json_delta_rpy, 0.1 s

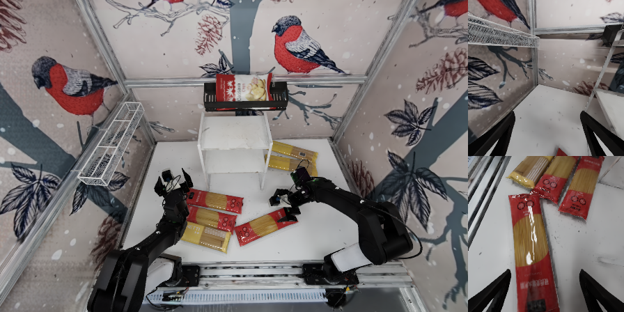R 236 -123 90, -4 61 -79, 98 18 9, 94. L 339 327 225, 93 37 -1, 37 -93 4, 94. Camera -118 58 900, 64 0 -77, -1 -100 -1

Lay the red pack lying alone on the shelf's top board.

{"right": {"position": {"x": -1.7, "y": 1.5, "z": -1.4}, "rotation": {"roll": -0.3, "pitch": 0.4, "yaw": 1.3}}}
